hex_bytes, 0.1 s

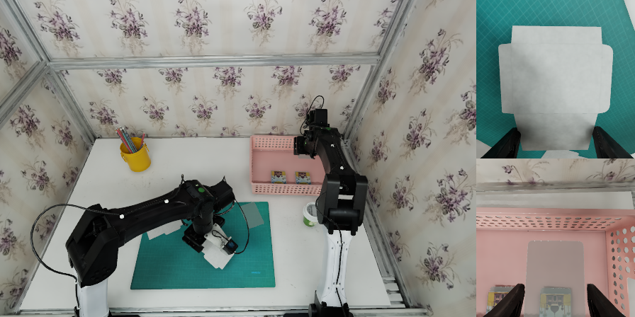R 258 770 695, 2 84 55, 100 0 -3, 60. L -105 806 347, -1 100 -3, -59 -2 -81, 68. Camera 881, 0 76 64, 100 0 0

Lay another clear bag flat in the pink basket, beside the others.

7DF8038738008008005957F67F4835800800800420
